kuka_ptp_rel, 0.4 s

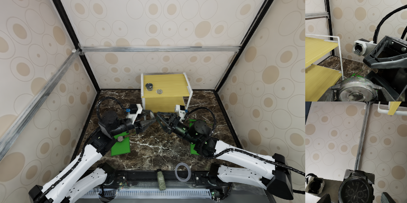R joints 59 60 41 29 -1 82, 205 19 372, 51 85 15, 19 6 -98, 58. L joints -33 47 45 3 35 1, 205 59 376, 38 -93 1, -93 -38 0, 52. Camera -119 53 876, 64 0 -77, 0 -100 1

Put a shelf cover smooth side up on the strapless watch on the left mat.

R: PTP_REL {A1 -2.97, A2 0.51, A3 4.36, A4 -8.35, A5 -0.54, A6 -6.16}
R: GRIP(57.5)
L: PTP_REL {A1 9.66, A2 2.17, A3 3.38, A4 -14.01, A5 5.85, A6 6.83}
L: GRIP(46.5)
